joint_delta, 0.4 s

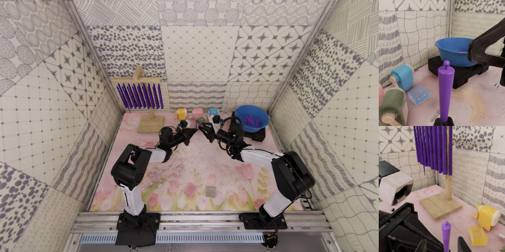R joints 26 97 53 42 -30 -1, 400 -10 244, 55 84 -3, 84 -55 -1, 27. L joints -23 107 50 54 34 1, 419 27 185, 55 -83 -3, -83 -55 3, 4. Camera -119 61 881, 63 0 -77, 0 -100 0

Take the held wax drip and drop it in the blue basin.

R502500500506501504501 L501496500509505500496
